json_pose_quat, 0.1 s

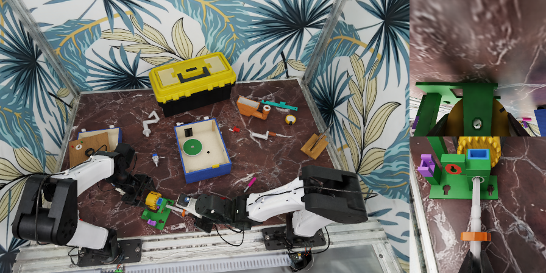R 96 33 42, 26 64 -72, 92 -39 -1, 10. L 161 178 41, -23 -49 -84, 92 -39 -3, 60. Camera -139 -7 882, 55 -3 -84, -8 -100 -1
{"right": {"position": [0.096, 0.033, 0.042], "rotation": [0.211, -0.774, -0.512, -0.307], "gripper": 0.010}, "left": {"position": [0.161, 0.178, 0.041], "rotation": [0.144, 0.798, 0.535, -0.239], "gripper": 0.060}}

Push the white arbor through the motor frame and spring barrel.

{"right": {"position": [0.103, 0.046, 0.042], "rotation": [0.216, -0.776, -0.508, -0.306], "gripper": 0.000}, "left": {"position": [0.160, 0.179, 0.037], "rotation": [0.139, 0.800, 0.534, -0.234], "gripper": 0.018}}
